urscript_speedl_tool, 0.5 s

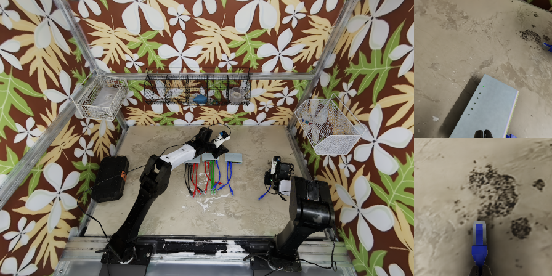R 337 872 469, 11 77 63, 99 0 -17, 6. L 97 801 592, 83 51 20, 33 -19 -92, 0. Camera 886, -1 76 65, 100 2 0

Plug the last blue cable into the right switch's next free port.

speedl(in_tool([0.048, -0.015, -0.106, 0.00, 0.00, 0.00]), a=5) # right
rq_move(255) # right
speedl(in_tool([-0.008, 0.000, 0.006, 0.00, -0.01, -0.01]), a=5) # left
rq_move(255) # left
